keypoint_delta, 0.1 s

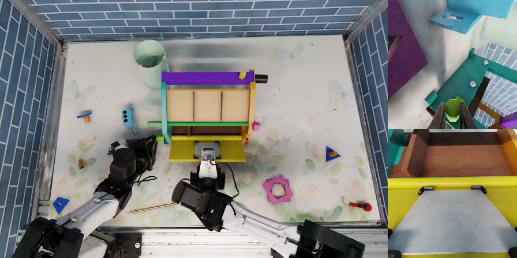R 26 806 102, 1 65 76, 100 0 -1, 14. L -154 815 178, 36 54 76, 0 -82 58, 17. Camera 868, -2 97 26, 100 2 0

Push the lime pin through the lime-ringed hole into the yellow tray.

R500500500514500500486500500 L507500503512514484511485504
